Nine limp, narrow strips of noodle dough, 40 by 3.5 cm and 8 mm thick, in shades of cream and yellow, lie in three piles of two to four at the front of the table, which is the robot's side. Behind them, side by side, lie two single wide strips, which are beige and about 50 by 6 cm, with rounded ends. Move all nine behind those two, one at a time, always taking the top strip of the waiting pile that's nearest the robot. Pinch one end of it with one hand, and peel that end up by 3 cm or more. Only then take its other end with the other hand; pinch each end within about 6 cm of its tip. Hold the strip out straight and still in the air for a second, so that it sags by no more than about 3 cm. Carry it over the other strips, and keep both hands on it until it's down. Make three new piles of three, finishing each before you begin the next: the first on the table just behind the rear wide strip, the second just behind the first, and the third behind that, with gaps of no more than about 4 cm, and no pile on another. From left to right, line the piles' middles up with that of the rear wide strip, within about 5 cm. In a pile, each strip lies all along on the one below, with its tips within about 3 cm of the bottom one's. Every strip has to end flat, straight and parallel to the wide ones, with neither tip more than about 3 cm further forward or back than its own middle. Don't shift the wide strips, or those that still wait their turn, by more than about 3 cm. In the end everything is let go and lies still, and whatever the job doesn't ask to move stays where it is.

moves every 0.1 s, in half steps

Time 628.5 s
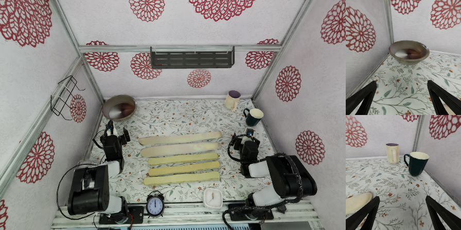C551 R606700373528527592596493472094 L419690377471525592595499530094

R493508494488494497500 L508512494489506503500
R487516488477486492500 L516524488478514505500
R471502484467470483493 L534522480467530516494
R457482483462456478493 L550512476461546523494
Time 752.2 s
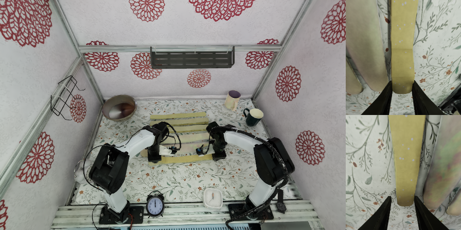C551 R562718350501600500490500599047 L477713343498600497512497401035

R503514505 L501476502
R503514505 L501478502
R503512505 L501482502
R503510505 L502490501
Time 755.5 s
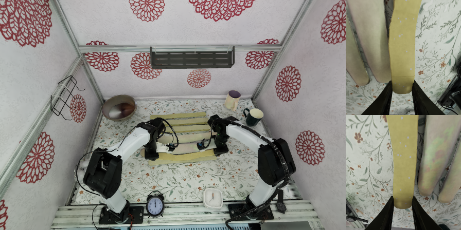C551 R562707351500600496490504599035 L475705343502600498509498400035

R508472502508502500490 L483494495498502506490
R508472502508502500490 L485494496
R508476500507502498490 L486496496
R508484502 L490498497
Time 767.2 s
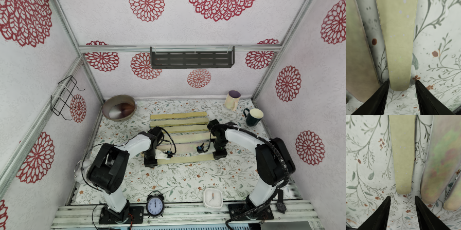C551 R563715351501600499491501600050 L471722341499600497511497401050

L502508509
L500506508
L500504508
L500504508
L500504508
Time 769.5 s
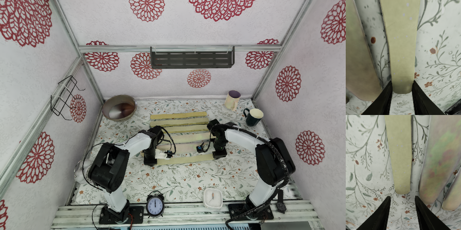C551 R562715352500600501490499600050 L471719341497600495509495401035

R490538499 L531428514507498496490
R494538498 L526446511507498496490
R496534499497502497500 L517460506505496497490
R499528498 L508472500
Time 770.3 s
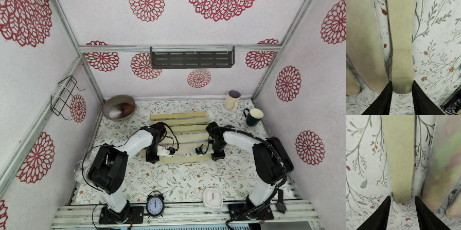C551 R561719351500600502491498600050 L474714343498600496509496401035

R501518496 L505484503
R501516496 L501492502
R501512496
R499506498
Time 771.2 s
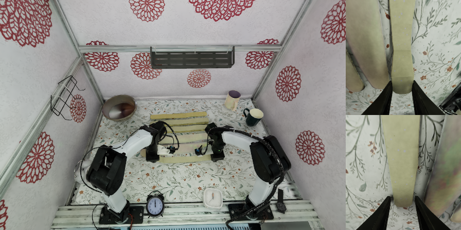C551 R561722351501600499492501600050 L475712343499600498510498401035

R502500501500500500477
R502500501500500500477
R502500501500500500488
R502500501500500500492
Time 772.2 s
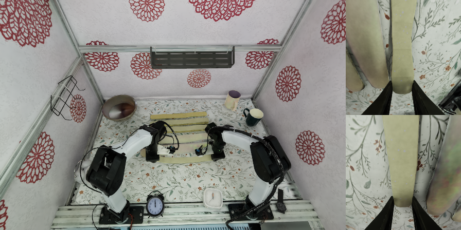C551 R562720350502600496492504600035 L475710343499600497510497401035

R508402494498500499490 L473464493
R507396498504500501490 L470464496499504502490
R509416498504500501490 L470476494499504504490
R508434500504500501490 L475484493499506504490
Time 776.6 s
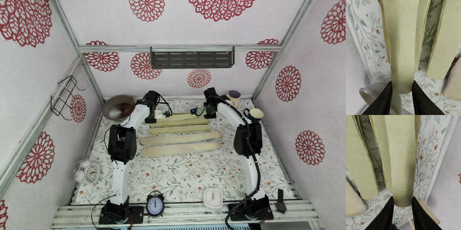C551 R557703417496590543493457590035 L467704409495591541506541409035

R505540615523502500490 L497532629525504498490
R507558574511502499490 L498552586516502496490
R506564547504502499490 L501560558507502496490
R509550529 L502548538505502495490
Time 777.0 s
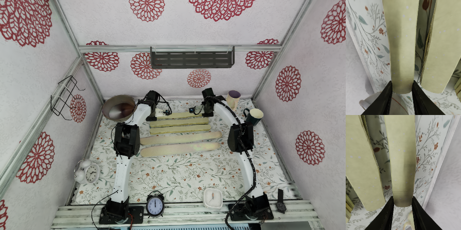C551 R557712428497589545492454589035 L466713420494590543504543410035

R509532527506502502490 L502532538508502494490
R507514529508502502490 L502512540512500493490
R507510529510502503490 L504506538512500493490
R507510529510502503490 L502504538512500493490
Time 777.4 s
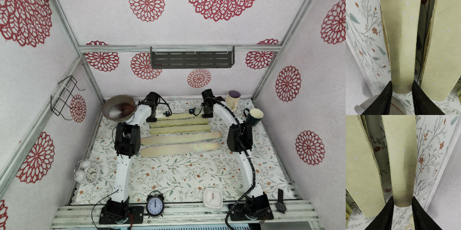C551 R557714428497589545492455589035 L466716420494590542504542409035

R507508527510502503490 L502504538512500493490
R507508527510502503490 L503504536512500493490
R507508527510502503490 L503504536512500493490
R506508524508502502490 L504504532510500492490
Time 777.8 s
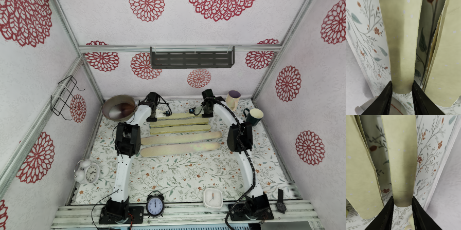C551 R557714429497589546493454588035 L466717423494590544504544410035

R506508518506502502490 L504500524508500494490
R503504513 L502496515505500495490
R502496507 L502498507
R501498504
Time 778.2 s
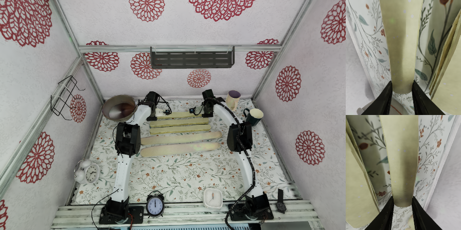C551 R558715431497588548494452587035 L467716425496588547505547412035

R502498501
hold
hold
hold
R501498498500500500514 L499502498498500499514
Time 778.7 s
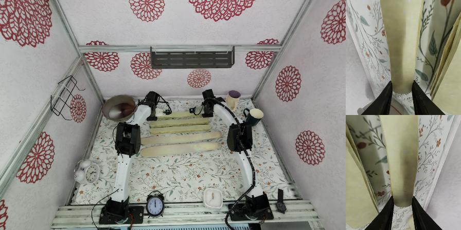C551 R558715432497587548494451587036 L467716425497588547505547412036

R501498498500500500511 L501502498498500499511
R499500498500500500507 L501500498498500499508
R481500495 L516500496
R463500490499492504500 L526500494499506498500
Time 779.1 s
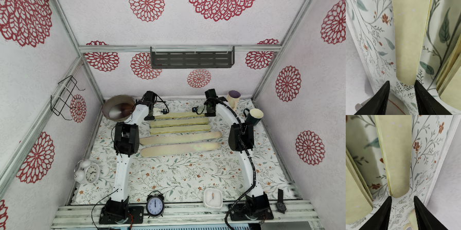C551 R563715433501587549496451587045 L462716426493588547507547412046

R467500491499492504500 L526502494499506498500
R471500492499492504500 L526500496501506496500
R477486492501494504500 L518486496
R485470494 L509472496503502497500
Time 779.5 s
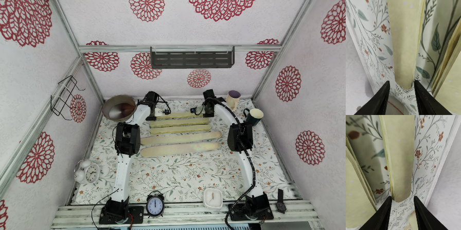C551 R560716432499587549494451587045 L465716425495588547506547412046

R494426498512498503500 L502432499511500499500
R497382503520498503500 L500392500519500499500
R497352479524498504506 L500360475523500500506
R495332455528498505506 L501336451527500499506
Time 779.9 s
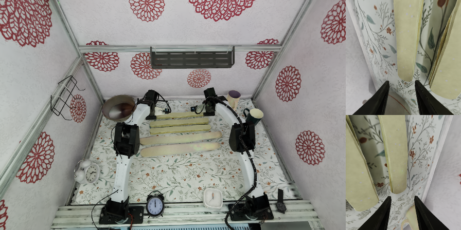C551 R560708429498586551494449586049 L466709423496587548505549413049

R498356429522500504510 L499356425523500500510
R497386425518500503507 L500386421519498499507
R499428440512502501506 L495430439513498499506
R506458454506504500500 L493458455508496500500
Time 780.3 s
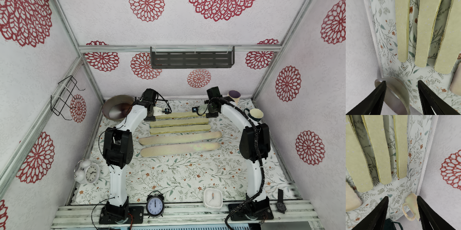C551 R558694416496583555492445583059 L467695410497585553503553415059

R508470479506506502500 L492472477508496500500
R508472494506506502500 L492472490508496500500
R508466502508506502500 L494466498511496499500
R505462503508504502500 L494460500513496499500
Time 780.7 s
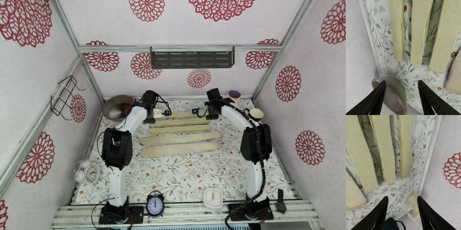C551 R559695414496584554493446584059 L466696408496586551503551414060

R507462504508504502500 L496462501513496499500
R507462504510504503500 L494462500513496499500
R505464503508504500500 L496464501511496499500
R505468503508504500500 L497476503507498498500
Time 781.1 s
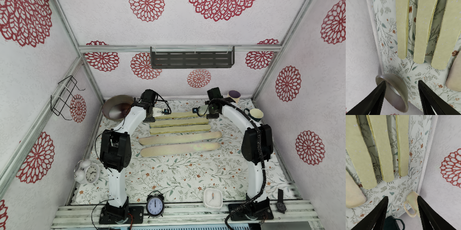C551 R559691414497583556494444583059 L466691408496583555505555417060

R503482503 L498492501
R501496502 L499506502
L498508499
L498508499
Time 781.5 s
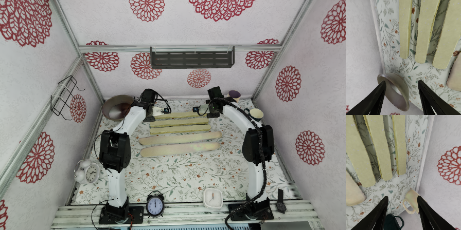C551 R559690415498582557495443582059 L466690408496583556505556418060

L498508499
L498508499
L498506499
L500506500
L500506500
L500506500
L500506500
L500506500
L500506500
L500506500
L500506500
L500506500
L500504500
L500506500
L500506500
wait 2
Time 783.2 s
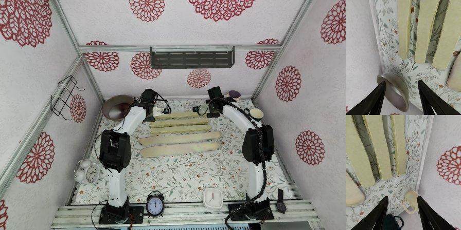C551 R559689415498582557495442582059 L466691408496583556505556417060

done
